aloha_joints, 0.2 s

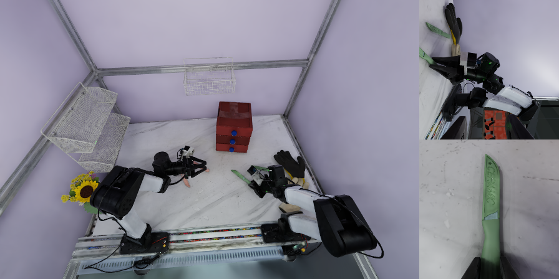R joints 6 68 12 2 -23 -29, 232 -210 14, 48 45 -75, 68 -73 0, 17. L joints -21 98 30 66 67 -89, 262 34 182, 2 -100 -1, 2 -1 100, 38. Camera -126 19 847, 63 -3 -78, -7 -100 -2
[-0.359, 1.715, 0.522, 1.156, 1.177, -1.557, 0.42, 0.110, 1.191, 0.216, 0.026, -0.407, -0.508, 0.19]

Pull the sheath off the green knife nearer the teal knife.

[-0.359, 1.715, 0.522, 1.156, 1.177, -1.557, 0.41, 0.118, 1.054, 0.331, -0.323, -0.396, -0.521, 0.00]
